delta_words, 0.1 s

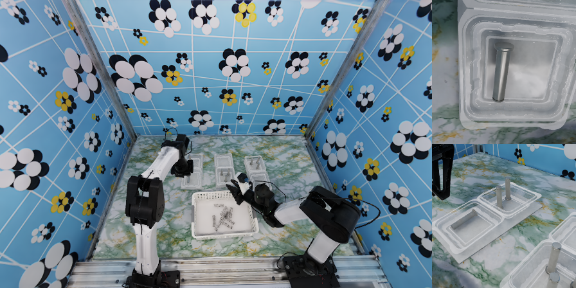R 76 758 417, -71 21 67, 69 3 72, 30. L -143 783 479, 9 99 9, 99 -10 8, 27. Camera 878, 1 75 66, 100 -1 0

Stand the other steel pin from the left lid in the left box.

R right 7 up 43 near 12 tipaway 7 ccw 1 tipleft 7 open 1 L right 1 down 4 away 13 tipaway 2 cw 3 tipleft 3 close 1
